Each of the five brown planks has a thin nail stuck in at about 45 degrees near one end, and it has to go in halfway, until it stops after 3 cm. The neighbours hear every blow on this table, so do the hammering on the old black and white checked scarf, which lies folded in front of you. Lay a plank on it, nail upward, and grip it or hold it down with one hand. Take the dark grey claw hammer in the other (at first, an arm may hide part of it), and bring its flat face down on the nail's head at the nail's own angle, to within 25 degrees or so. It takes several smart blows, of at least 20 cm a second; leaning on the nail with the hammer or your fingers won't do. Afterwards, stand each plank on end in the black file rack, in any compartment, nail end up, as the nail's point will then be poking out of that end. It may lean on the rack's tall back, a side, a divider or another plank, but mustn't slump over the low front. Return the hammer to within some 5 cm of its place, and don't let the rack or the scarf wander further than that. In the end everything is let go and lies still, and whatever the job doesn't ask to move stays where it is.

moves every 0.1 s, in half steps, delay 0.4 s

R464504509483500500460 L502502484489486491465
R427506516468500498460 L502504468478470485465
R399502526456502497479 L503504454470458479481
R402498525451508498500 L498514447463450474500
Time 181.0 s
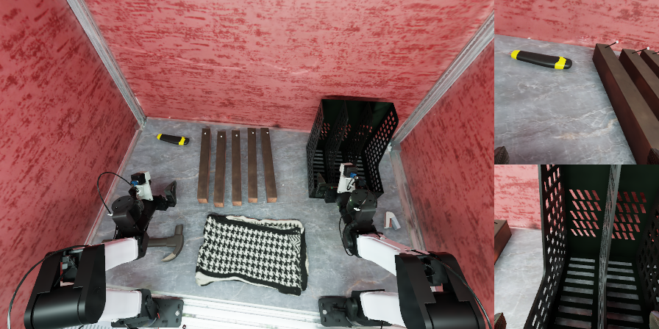C558 R572676353494526596600499506095 L424683351517527595598483487096

R415514518445514497500 L487534441453442472500
R422538512438516494500 L482546439447440472500
R424562506434514493500 L481536441448438473500
R424564502437514492500 L481526441452438474500
R427566499447512492500 L480522436454436475500
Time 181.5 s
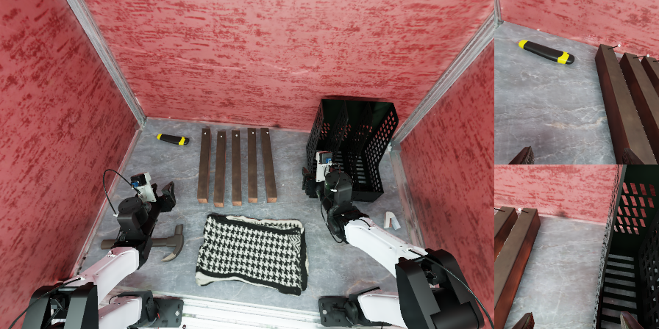C558 R552673359488542590599500513056 L427680345506535594596473503061

R427564499455512493500 L480524432454436475500
R428568501462512493500 L482522428454436475500
R428568508466512493500 L482518426453438477500
R457546504478510495500 L486518423453438477500
R486524497486510497500 L486520421453438479500
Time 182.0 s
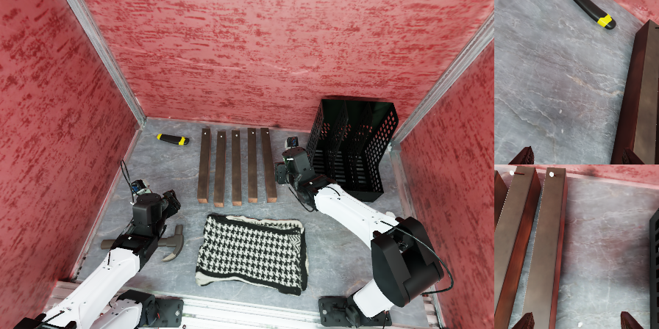C558 R531680364491569572599501511056 L428684336487560579584463541061

R509504493493508497500 L488520418453440479500
R511494500499508497500 L491518416453440479500
R507490505501506498500 L493514415453442479500
R506490507503506499500 L499512416451444476500
R506490507 L502510415451444476500
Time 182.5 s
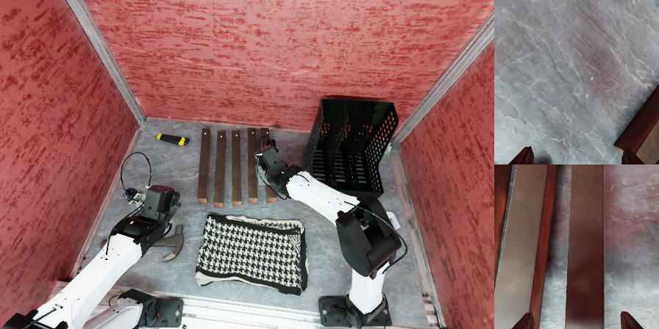C558 R518691364494580559600500509056 L429685326477580556558465574061

R505494504 L502508415451444476500
R503498503 L501508412450444475500
L502506410450444475500
L501502427462460482500
L503498445471476491500
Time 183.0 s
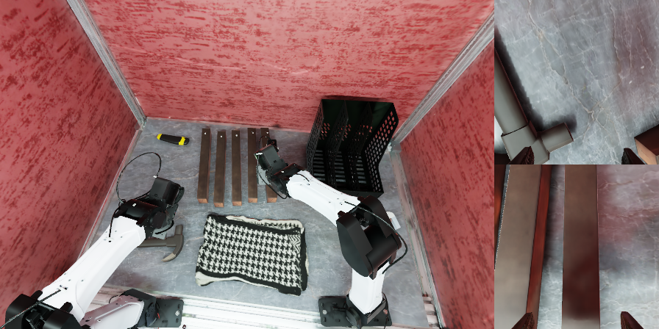C558 R519690364496581559600500507056 L430687316478593528526478594061

L500494461480486496500
L497492471485492500500
L495492474487494501500
L494494476487496501500
L494494478488496502500
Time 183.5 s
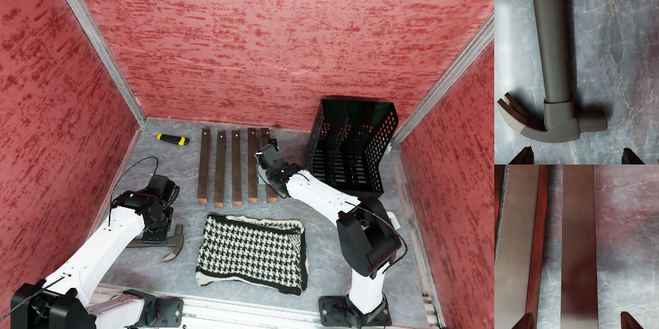C558 R519690364497580559600499506056 L431688307486599506500494600061

L494498483490498503500
L496500488493498501500
L499500493
hold
hold
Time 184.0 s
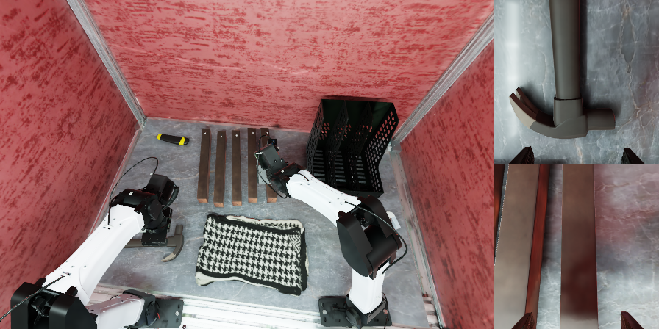C558 R519690364497580559600499506056 L431688305486599501497498600061

hold
hold
hold
hold
hold
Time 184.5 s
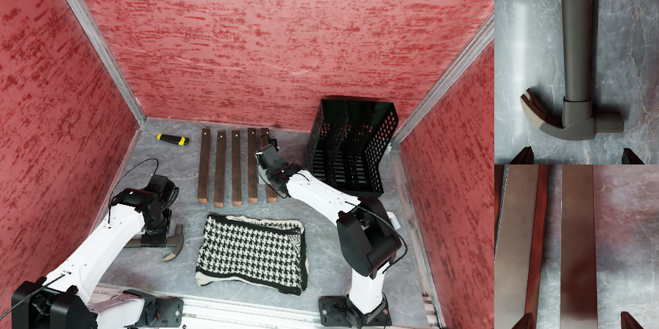C558 R519690365497580559600499506056 L431688304486599498497501600061

R500518500 L476540501501500496500
R503536499 L453580498502498494500
R503554499 L453598494500500494500
R504570495 L472590500502506494500
R501566496 L496570516509512495500
R501556498 L501564518510510497500
R498540499 L504562512507508499500
R498532499 L501562509504506500500
R498522499 L501544507504506500500
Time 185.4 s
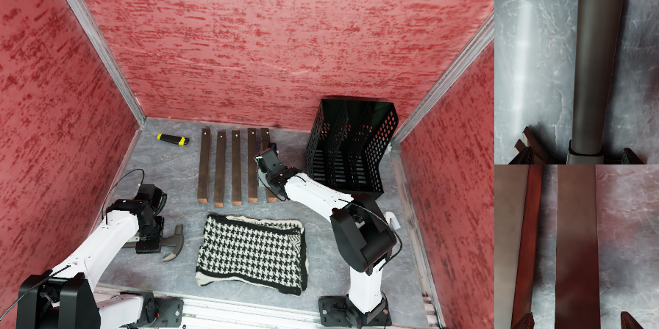C558 R520697364497581559600499506056 L423700302488599495491504600061

R499516497 L502528505504506500500
R500510496 L501514503504504500500
R503510493 L501512496
R503510493 L501512492
R503510493 L500512489
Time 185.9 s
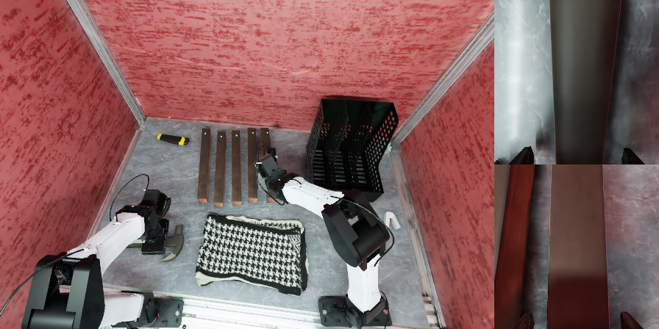C558 R520704365497580559600499506056 L424710303489599498493502600061

R500504496 L499508491
L500504496
hold
hold
hold
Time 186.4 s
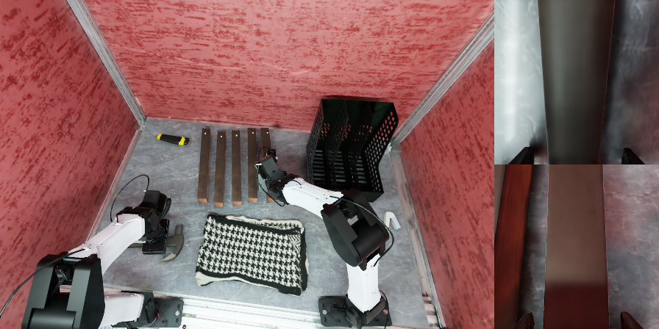C558 R520705365497580559600499506056 L424711304489599499494500600061

R499500497500500500460 L500500500500500500460
R499500497500500500460 L501500498500500500460
R500498500500500500463 L501500498498500499460
R500498500500500500466 L500500500500500500473
R500498500500500500466 L500500500500500500474
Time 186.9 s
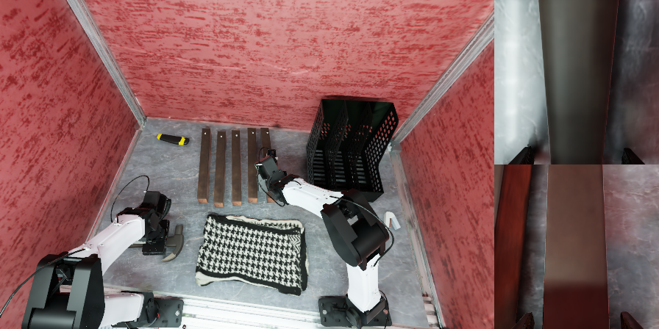C558 R520705364497580559600499506047 L424711303489599499495500600052

R500500500500500500466 L500500500500500500474
R497430501507502503490 L500458500
R492362503517502507490 L500416500
R493310495520502508490 L500374500
R491264494525502512490 L503346510
R482270475530494516490 L505378509505508498490
R480300447530486516490 L507420494501514498490
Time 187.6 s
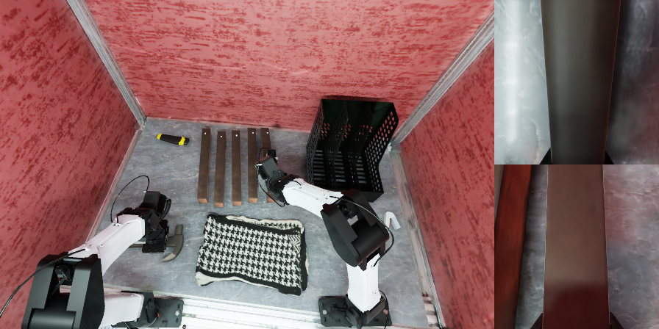C558 R520705364497581559600499506035 L424710303489599498495502600028

R484362416525470512490 L513450484497530497490
R485420397517456505490 L521448491500542496490
R485450408514444502490 L536432508509562493490
R478448431517438505490 L544416520517574490490
R470432458522430509490 L547410521522584489490
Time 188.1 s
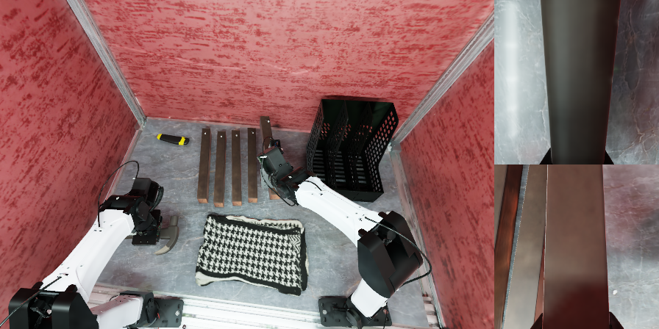C558 R520678355492578562599502511035 L424692304489599500499499600028

R463420474527424513490 L547412517521586491490
R461418484528420516490 L549416513520588493490
R465422486530418516490 L549418511520590493490
R464426481528416516490 L549418511523590492490
R463430474528412516490 L549416511525590493490
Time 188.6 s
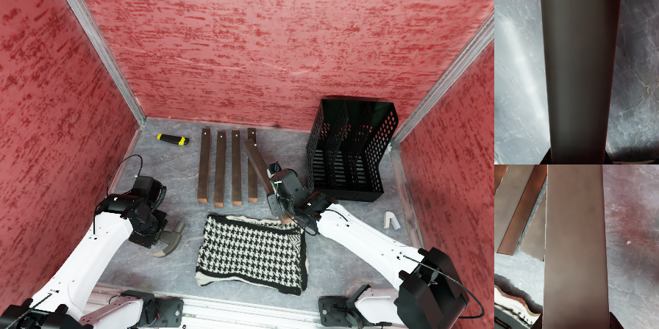C558 R521680334476583551590500543035 L429684304493600506537497593028

R463432468524410514490 L552416510528592494490
R466438461522410515490 L553418508530592495490
R468438457519410516490 L553422508533592494490
R466436456519408518490 L553422506535590495490
R465436458516408519490 L555424509536590495490
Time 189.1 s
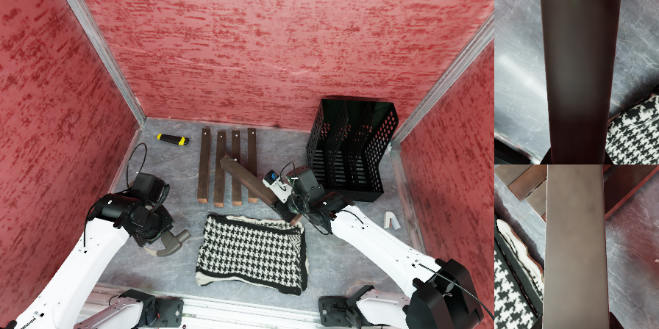C558 R520679329455582536564501577035 L437674304501599514580491560028

R464444455513410520490 L557424508539590494490
R470454447507412520490 L557426508542590493490
R474458442504414521490 L557426508543590494490
R476460441500418522490 L557428508546590493490
R478464442499422523490 L559430509549590492490
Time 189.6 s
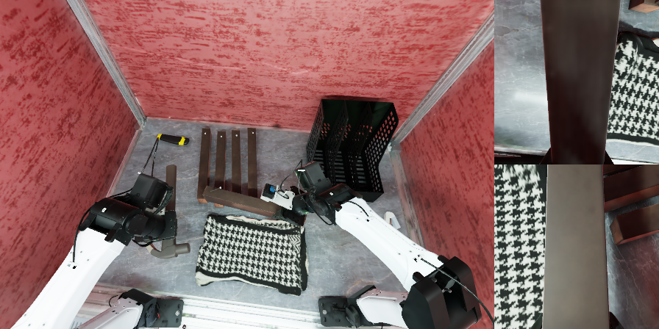C558 R520678321444582512522500598035 L444667302511597520599487507028

R480474447497434525490 L559432509551588490490
R482486449495444524490 L563434508553590491490
R480500458495458524490 L564440506556588490490
R477510467495468524490 L562446506556588490490
R476522473492478525490 L561452503558588491490
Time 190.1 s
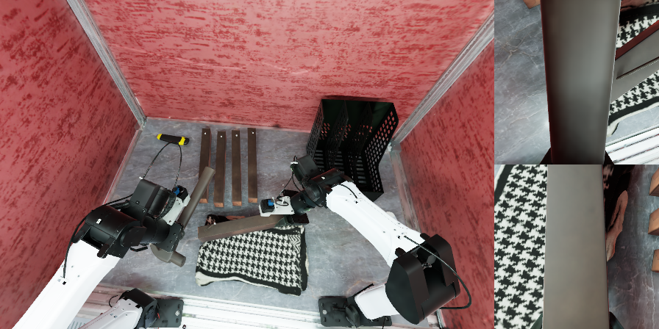C558 R519679314446583486477501597035 L451662299522595523588491454028

R476536475490484524490 L562456501558588491490
R474538479490490524490 L565458500561588488490
R472534484492494525490 L566456503564586487490
R471528491494496526490 L565456500567586484490
R474524494494496526490 L566454501568586482490
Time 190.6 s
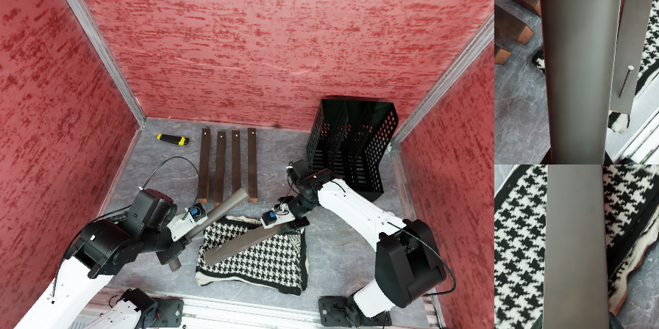C558 R520688311450583476457501590035 L458660295534590526552505414028

R484520496495496517490 L567454499570584481490
R498520495494496509490 L570452498572584482490
R505518493495496502490 L568452497575584479490
R508524490494496498490 L568450497576582477490
R508520490494496498490 L566450496578582473490
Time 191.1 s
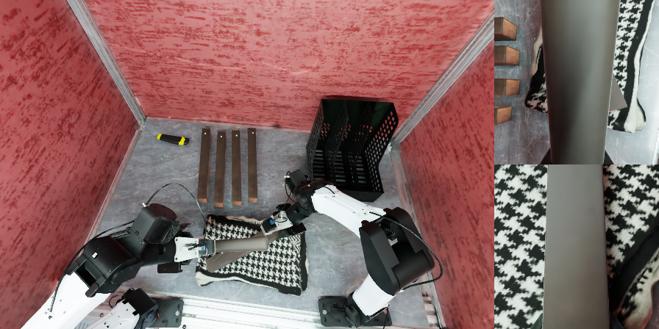C558 R519700309447580473455500589035 L464663290546586524502526403028

R508516490 L569446493578582473490
R508516490 L567442495575574470490
R508514490 L565436498571566468490
R508514490 L559430504561552466490
R508514490 L556426512552540467490
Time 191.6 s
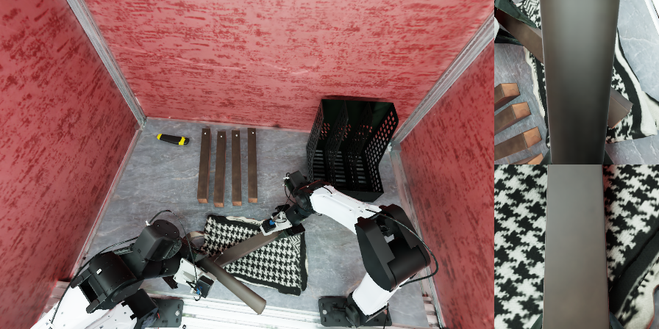C558 R518701309446580473455500589035 L469668284556580521458549424028

R506512490 L552422516541528467490
R506512491 L548420519535518467490
R506512491 L546420521529514466490
R506512491 L544422520526510467490
R506512491 L542422519526510467490
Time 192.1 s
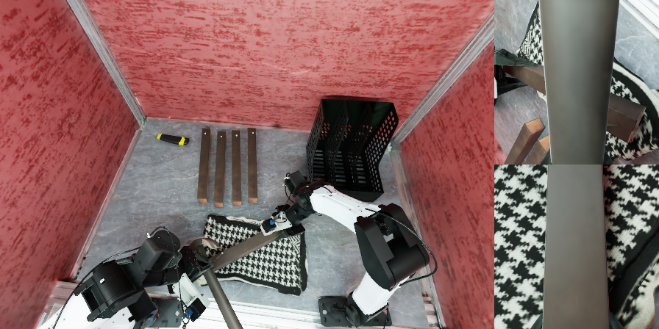C558 R519702309446579472455501589035 L472671280563576517438563453028

R506512491 L539426520523506468490
R506512490 L535434521522506472490
R506512490 L531444519517502479490
R506512490 L525452519516502483490
R508512490 L517462516512500487490
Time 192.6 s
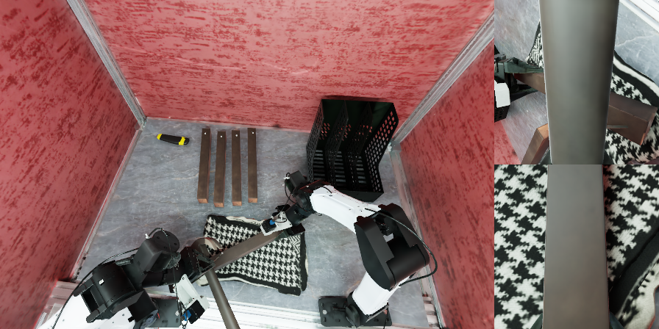C558 R519702309446579472455501589035 L474669280567572517438567460028

R508512490 L511476515508498490490
R506512490 L504490510504498495490
R506512490 L500498504
R506512491
R506512490 L497504501
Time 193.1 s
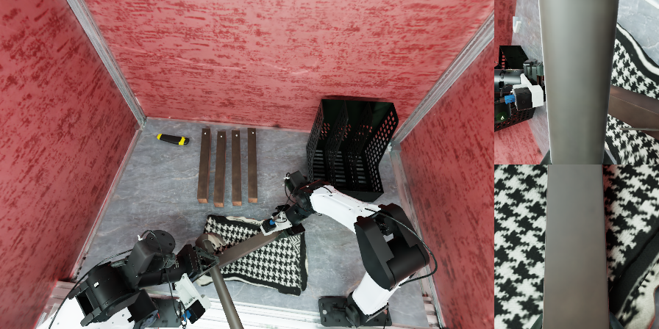C558 R519702309446579472455501589035 L478662281574564520444576467028

R508512490 L497504501
R506512490 L497504501
R506512490
R506512490
R506512490
R506512490
R508512490
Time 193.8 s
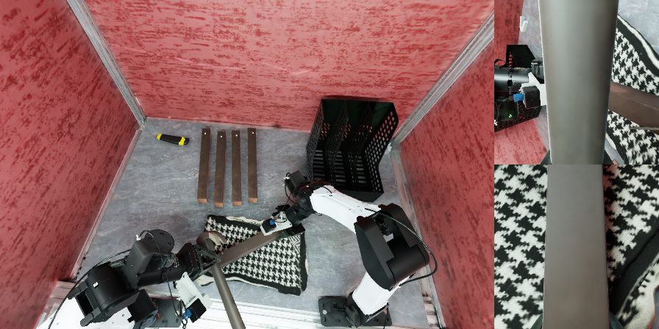C558 R519702309446579472455501589035 L478661282575562521445577468028

R512514498498498499490 L551504512
R514516508 L601502528
R515516506 L637498540
R513516505 L647486557504490495490
R513514505 L615468557509486489490
R513514505 L588450548513486484490
R513516505 L551452534513488484490
R513516505502498494490 L526468521508490490490
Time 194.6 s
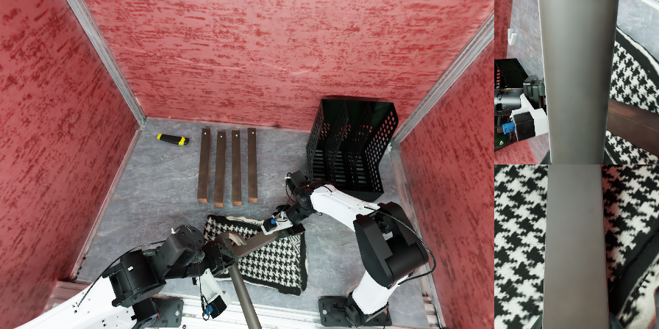C558 R519702309444578471455501589035 L492666283571569514438571467028

R513516505502498494490 L453564479504490495490
R513516505502498494490 L389652443503492497490
R513516505 L393648444502492501490
R513516505 L434594467498494506490
R513516505502498494490 L540446529499492502490
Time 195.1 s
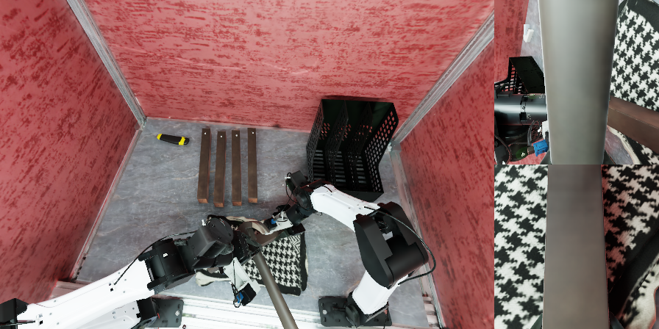C558 R519702309444578471455501589035 L505663289575564519443576468028

R513516505 L592374561497492507490
R513514505 L585374556499492502490
R513514505 L553404539505492493490
R513514505 L441554474503492497490
R513516505 L362690429496492511490
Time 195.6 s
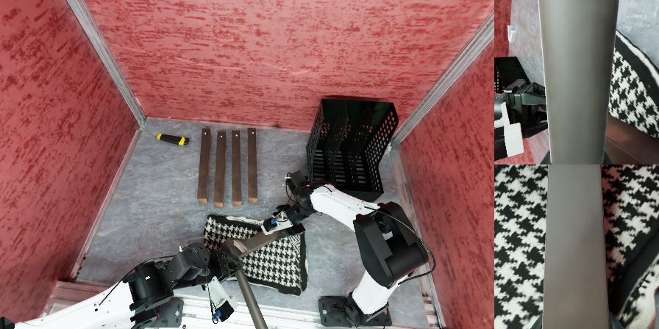C558 R519702309444578471455501589035 L495677282575564519443576468028

R513514505 L373686436494492515490
R513514505 L427610466495494513490
R513514505502500494490 L541440532499492502490
R513514505502500494490 L591368563496492505490
R513514505502500494490 L587370557499492502490
